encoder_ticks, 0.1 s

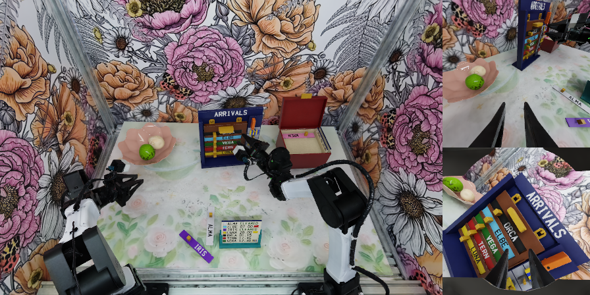R joints 24 117 57 66 -14 -54, 482 -40 202, 78 62 10, 28 -49 83, 32. L joints 33 76 42 -20 64 51, 316 328 177, 70 -62 -35, -66 -75 0, 26. Camera -140 58 887, 65 -2 -76, -1 -100 2
2324,3377,2694,2800,1887,1434,32,2425,2914,2530,1822,2782,2624,26

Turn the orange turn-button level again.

2369,3309,2660,2807,2111,1711,32,2425,2914,2530,1822,2782,2624,26
